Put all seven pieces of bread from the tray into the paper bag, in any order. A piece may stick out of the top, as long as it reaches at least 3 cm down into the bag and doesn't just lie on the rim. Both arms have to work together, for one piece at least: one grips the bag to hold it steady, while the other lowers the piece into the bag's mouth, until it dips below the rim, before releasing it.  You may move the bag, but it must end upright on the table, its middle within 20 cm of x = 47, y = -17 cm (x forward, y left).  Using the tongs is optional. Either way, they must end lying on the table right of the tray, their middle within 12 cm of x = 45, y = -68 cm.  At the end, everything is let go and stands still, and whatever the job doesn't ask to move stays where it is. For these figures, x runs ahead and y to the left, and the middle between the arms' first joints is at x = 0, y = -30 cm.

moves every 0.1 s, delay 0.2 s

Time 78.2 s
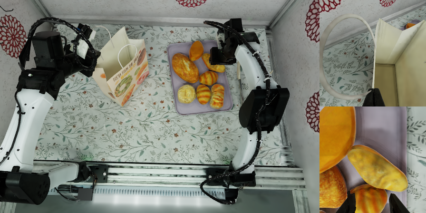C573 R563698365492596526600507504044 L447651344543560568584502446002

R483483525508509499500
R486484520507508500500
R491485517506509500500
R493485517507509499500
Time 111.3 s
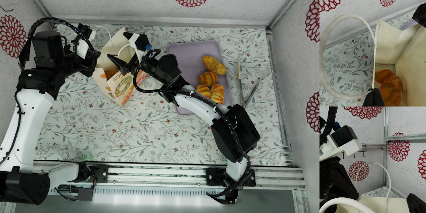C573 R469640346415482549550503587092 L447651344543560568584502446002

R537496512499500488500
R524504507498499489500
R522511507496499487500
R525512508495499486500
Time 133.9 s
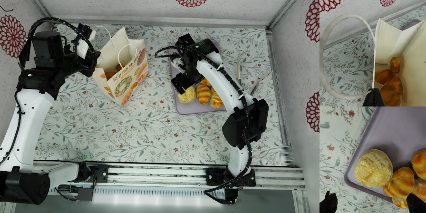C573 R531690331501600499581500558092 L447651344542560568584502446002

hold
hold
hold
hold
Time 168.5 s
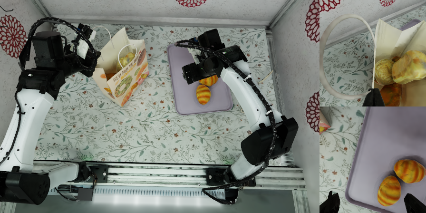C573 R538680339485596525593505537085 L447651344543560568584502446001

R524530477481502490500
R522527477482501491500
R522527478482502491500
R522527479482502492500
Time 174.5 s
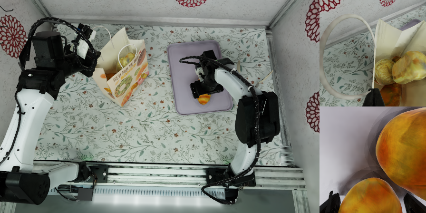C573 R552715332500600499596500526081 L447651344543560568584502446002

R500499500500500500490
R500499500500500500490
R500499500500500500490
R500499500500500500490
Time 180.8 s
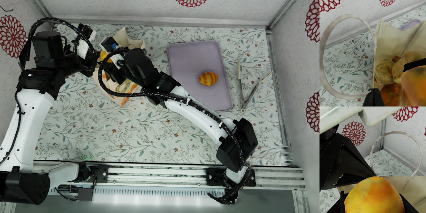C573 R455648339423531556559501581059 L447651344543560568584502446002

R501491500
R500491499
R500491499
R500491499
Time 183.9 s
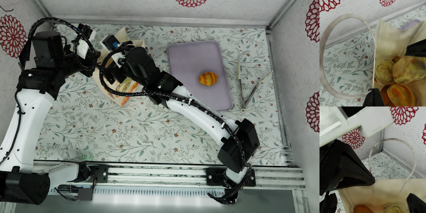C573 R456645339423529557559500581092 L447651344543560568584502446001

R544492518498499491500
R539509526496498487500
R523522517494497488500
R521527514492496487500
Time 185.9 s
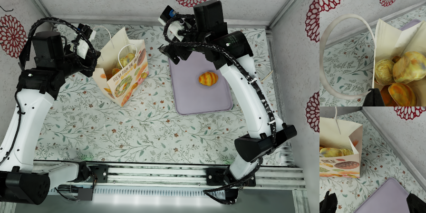C573 R511641351445567550556484582092 L447651344543560568584502446001

R526555496484498485500
R529554494484497484500
R534559495483497482500
R528553495484498485500
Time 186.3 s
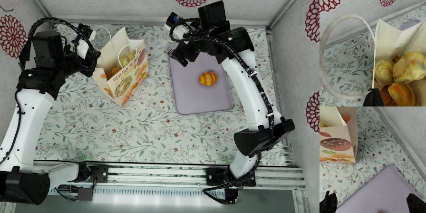C573 R518650352453576544552484584092 L447651344543560568584502446001

R529552493484498485500
R531550491483497484500
R537552491482497482500
R542556491481497481500
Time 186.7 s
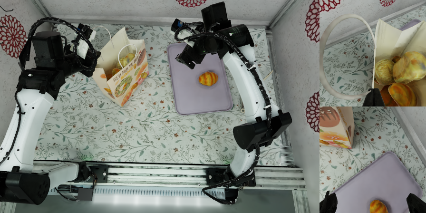C573 R525659354460583538550485585092 L447651344543560568584502446001

R544559487480497480500
R542557484479496480500
R542555484479496481500
R543554483479496482500
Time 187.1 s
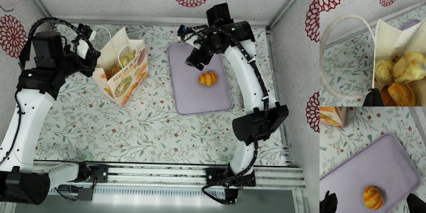C573 R537670355474592529546485587092 L447651344543560568584502446001

R542552482479496483500
R534543481481497486500
R529540480481497487500
R525536479482497488500
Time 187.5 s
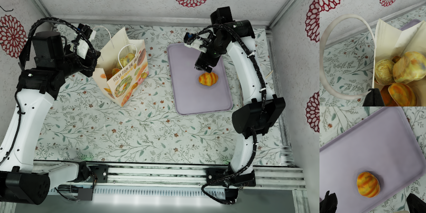C573 R547679356485596521543487589092 L447651344543560568584502446001

R524534479482497489500
R524533478482498490500
R521531478483498492500
R519528478483498493500
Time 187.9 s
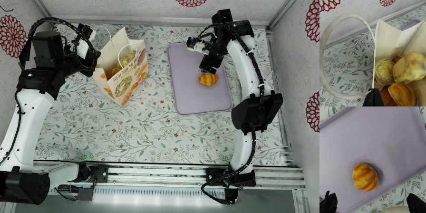C573 R552684356492598516540488591092 L447651344543560568584502446001

R516527478483498493500
R515528477483498493500
R515529477483499493500
R515528476483499493500
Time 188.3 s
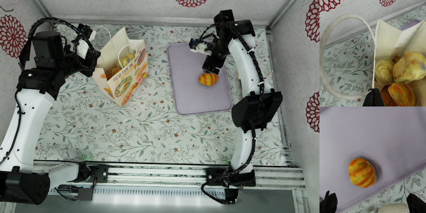C573 R556686356496599514539489591092 L447651344543560568584502446001

R514527476483499494500
R512525476484499495500
R509522476485500496500
R508521477485500496500
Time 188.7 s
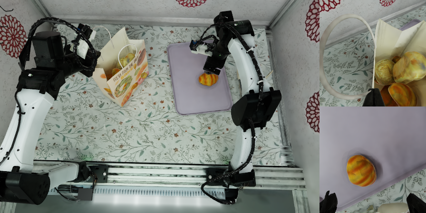C573 R557688356498599512538490592092 L447651344543560568584502446001

R508521477485500497500
R507521476485500497500
R507518478486500497500
R505513481489500497500
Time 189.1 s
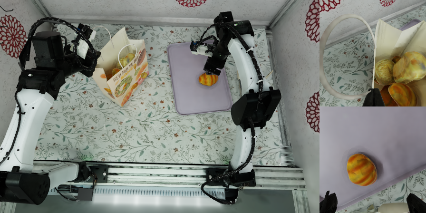C573 R558690355499600509538493592092 L447651344543560568584502446001

R504508485492500498500
R502504490495500499500
R501501494
R500500498
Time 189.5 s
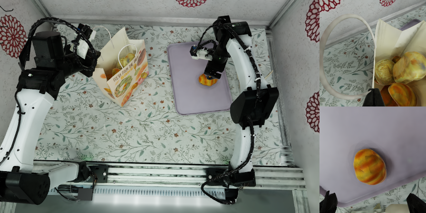C573 R559693351501600500538500593092 L447651344543560568584502446001

hold
hold
hold
hold
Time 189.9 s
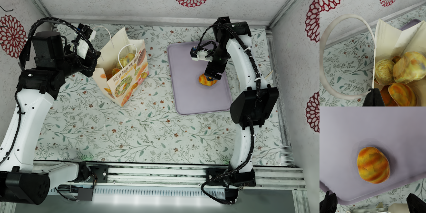C573 R559693350501600499538501593092 L447651344543560568584502446001

R500515502501498500500
R501530502501497500500
R501539503501496500500
R500523510505497501500
R499514516508498502500
R499513515508499502500
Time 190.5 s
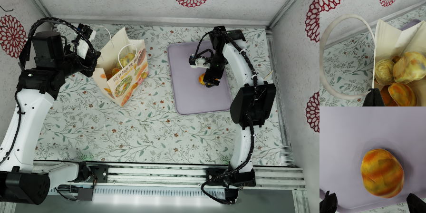C573 R560705347502600492535507593092 L447651344543560568584502446001

R499516510506499501500
R499513509505500501500
R498509510506500501500
R498507509505500501500
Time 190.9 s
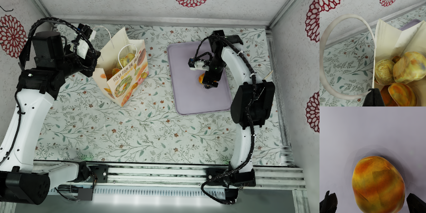C573 R560710348501600494534505594092 L447651344543560568584502446001

R498507507504500500500
R498506507504500500500
R498507506504500500500
R498509505
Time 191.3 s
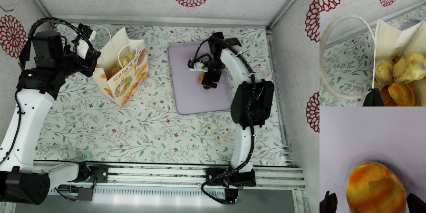C573 R560713349501600497534503594092 L447651344543560568584502446001

R498506505
R498502507503500501500
R498500506
R498500505
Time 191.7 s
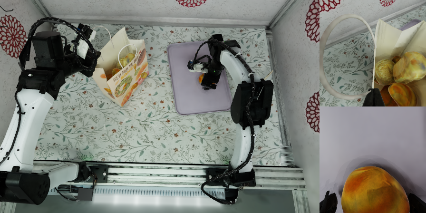C573 R560716349501600497534503594092 L447651344543560568584502446001

R498500505
R499500505
R499500504
R499500503
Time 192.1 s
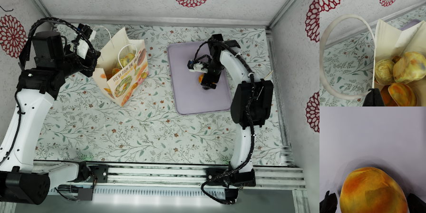C573 R560716350501600498534502594092 L447651344543560568584502446001

hold
hold
hold
hold
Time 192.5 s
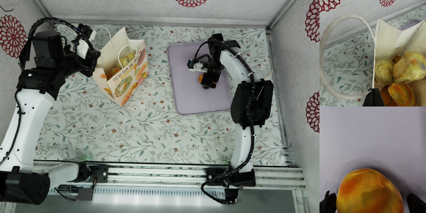C573 R560716350501600499534501594092 L447651344543560568584502446001

R500500500500500500495
R500500500500500500495
R500499500500500500490
R500499500500500500490
R500499500500500500490
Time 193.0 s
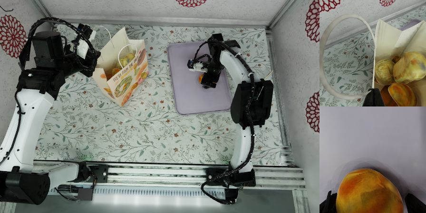C573 R560716350501600499534501594084 L447651344543560568584502446001

R500500500500500500490
R500500500500500500490
R500499500500500500490
R500499500500500500490
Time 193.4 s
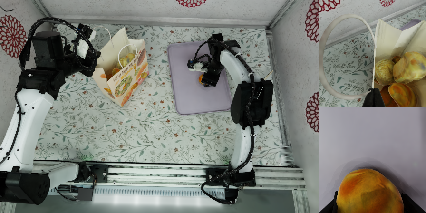C573 R560716350501600499534501594068 L447651344543560568584502446001

R500500500500500500490
R500499500500500500490
R500499500500500500495
R500499500500500500495
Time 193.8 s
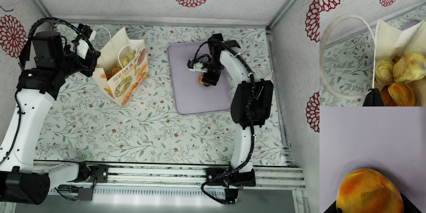C573 R560716350501600499534501594064 L447651344543560568584502446001

R500499500500500500495
R500500500500500500505
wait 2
R498477500
R497455500
R482442498504501505500
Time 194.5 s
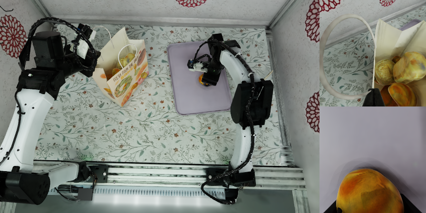C573 R560715350501600499534501594064 L447651344543560568584502446001

R468441491506502509500
R455444481506503513500
R444440481509503517500
R442438482510504519500
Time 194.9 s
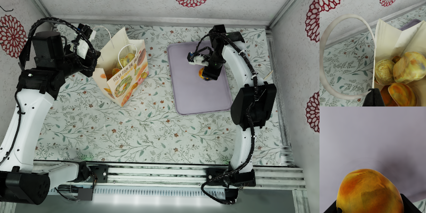C573 R556703352498600504534497594064 L447651344543560568584502446001

R444440484511505520500
R445441486511505521500
R445442487511505522500
R444440489512505523500
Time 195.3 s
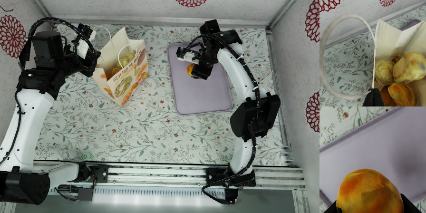C573 R537685347482597514535493593064 L447651344543560568584502446001

R443439490513505524500
R442437490513505525500
R442435490514505527500
R443433490514505528500
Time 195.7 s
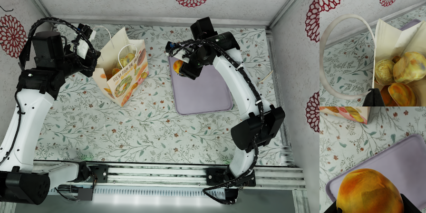C573 R521671343466591524539490592064 L447651344543560568584502446001

R444431489513504528500
R447426489514503529500
R449423488514502529500
R464436492512502524500
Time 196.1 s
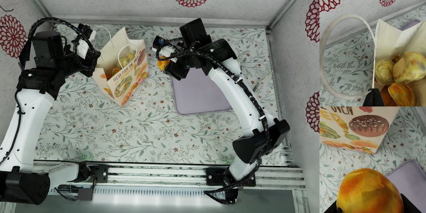C573 R507659339453582532543490590064 L447651344543560568584502446001

R463434491512502525500
R460431490512502527500
R454435493512501528500
R450438494512500528500
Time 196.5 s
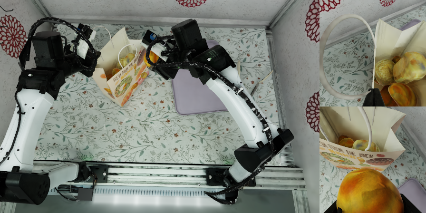C573 R496647336440570539546490588064 L447651344543560568584502446001

R454443499511500527500
R454453505510501526500
R451462509508501525500
R457471511507501522500
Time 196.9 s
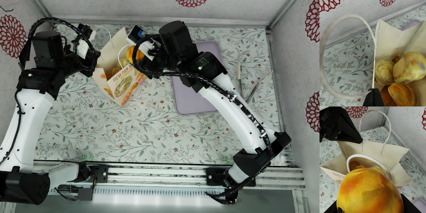C573 R481636334428554543547493588064 L447651344543560568584502446001

R457481512505501520500
R458481512506501521500
R460484510506501520500
R464489508506501519500
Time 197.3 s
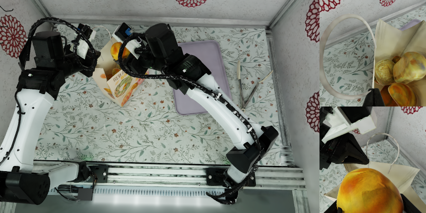C573 R470637336422545543547497588063 L447651344543560568584502446001

R475486507506501516500
R486487506506501514500
R492486505507501513500
R495487503507501511500
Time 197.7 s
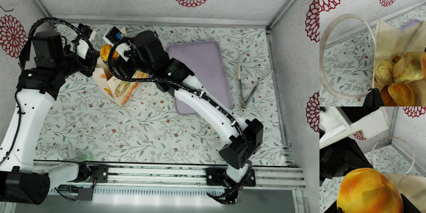C573 R461642338419540543547502588063 L447651344543560568584502446001

R496484502507501511500
R496477502508501511500
R496475501508501512500
R497477500507501511500
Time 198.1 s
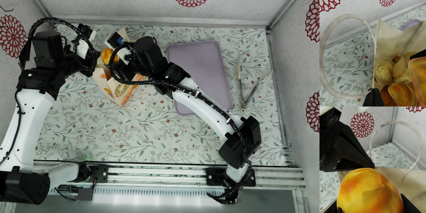C573 R460649339418539543547502588063 L447651344543560568584502446001

R498480499506501509500
R499484498504501508500
R500487497503501507500
R500487497503501506500
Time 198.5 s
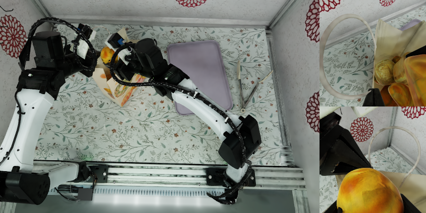C573 R459648340417534544548501588063 L447651344543560568584502446001

R500487497502501505500
R500488497502501505500
R500487497502501505500
R500488497502501505500
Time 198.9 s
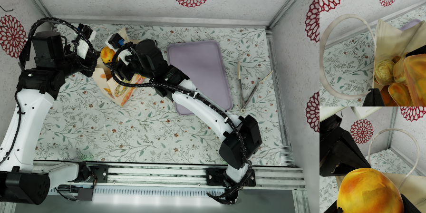C573 R459648340417532545548500588063 L447651344543560568584502446001

R500488497501501504500
R500488497501500504500
R500489497501500503500
R500489496501500503500
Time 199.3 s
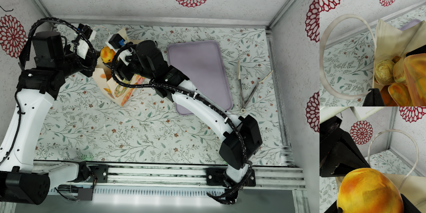C573 R459648340417531546548500588063 L447651344543560568584502446001

R500489497
R500490498
R500490500
R501490501
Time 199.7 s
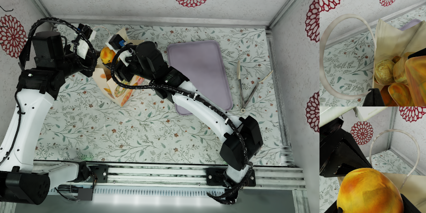C573 R459648339417531546548501587063 L447651344543560568584502446001

R500491501502499502500
R500491501
R500491501
R500492501
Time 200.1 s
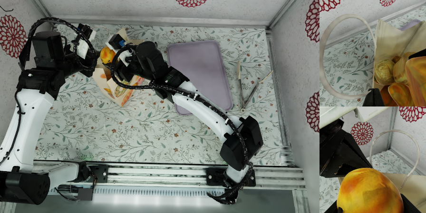C573 R459648339416531546548502587063 L447651344543560568584502446001

R500492500
R499493500
R499495500
R499497500
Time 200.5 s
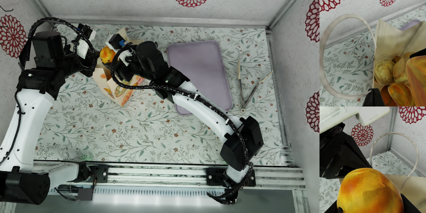C573 R459646339416529546548501588063 L447651344543560568584502446001

R500497500
R500498501
hold
hold
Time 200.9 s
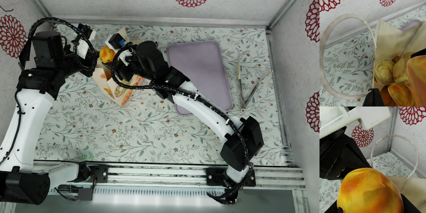C573 R459646338416529545548501588063 L447651344543560568584502446001

hold
hold
hold
R500502500500500499525 L500500500500500500525
R500501500500500500525 L500500500500500500525
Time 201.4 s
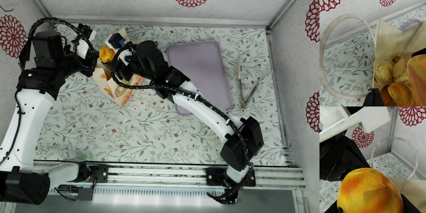C573 R459645338416528545548501588063 L447651344543560568584502446001

R500501500500501500514 L500500500500500500516
hold
R500503500
R501503500
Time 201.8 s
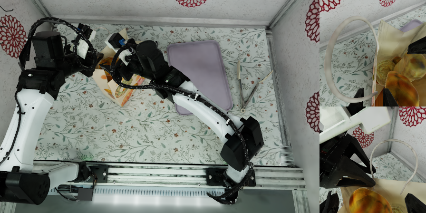C573 R459645338415528546548501588087 L448651344543560568584501446026

R500503500
R501503500
R511496493
R522488486
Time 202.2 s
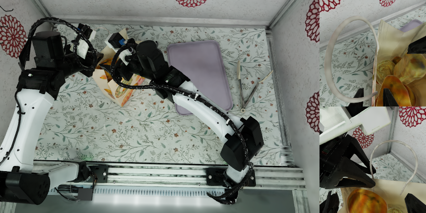C573 R458645339415528546548501588087 L448651344543560568584501446026

R531481479
R524484484
R527493484 L496492494
R529507483496499496500 L493484488
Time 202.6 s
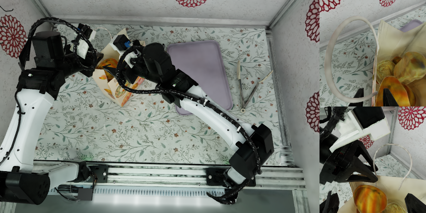C573 R465636333415524547548500588087 L448651344543560568584501446026

R534515479495499494500 L489476482
R525512485496499495500 L491478483
R525507483497499496500 L491481479
R525508482496499496500 L491488476498502501500
